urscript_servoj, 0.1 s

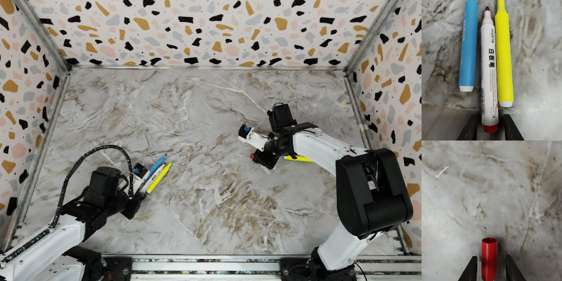R joints 15 105 61 -31 -14 -40, 344 -169 21, 19 31 -93, 84 -54 -1, 30. L joints -17 62 15 -11 10 15, 218 208 17, 46 -32 -83, -57 -82 0, 27. Camera -27 -9 819, 47 0 -88, 0 -100 0
servoj([0.2581, 1.8267, 1.0571, -0.5357, -0.2526, -0.7035]) # right
rq_move(174) # right
servoj([-0.2963, 1.0808, 0.2636, -0.1873, 0.1687, 0.2607]) # left
rq_move(181) # left

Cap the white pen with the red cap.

servoj([0.2614, 1.8303, 1.0515, -0.5343, -0.2425, -0.6911]) # right
rq_move(175) # right
servoj([-0.3010, 1.0881, 0.2618, -0.1667, 0.1575, 0.2516]) # left
rq_move(175) # left
